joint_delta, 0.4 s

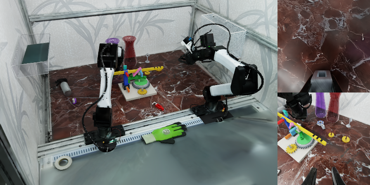R joints -2 39 37 -31 -33 -20, 245 -224 220, 72 52 -46, 59 -81 0, 25. L joints -24 134 105 -47 -27 -61, 490 171 21, 37 33 -87, 65 -76 -1, 26. Camera -805 397 861, 76 -26 -60, -32 -95 0

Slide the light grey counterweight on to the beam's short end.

R500500500500500500501 L501480540442504498474
